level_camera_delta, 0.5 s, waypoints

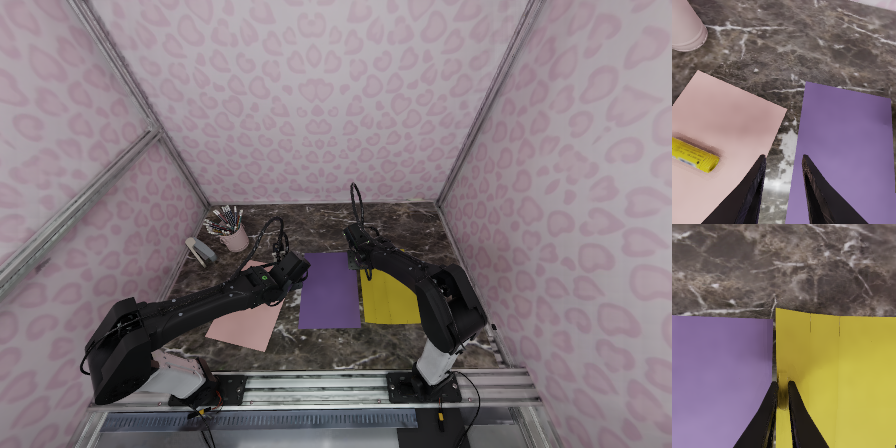R 92 736 428, 3 91 42, 100 -6 4, 8. L -163 695 348, -5 80 60, 98 -8 19, 37. Camera 802, 0 77 64, 100 0 0

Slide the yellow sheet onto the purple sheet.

R404502489498503499493 L441504489468463481503
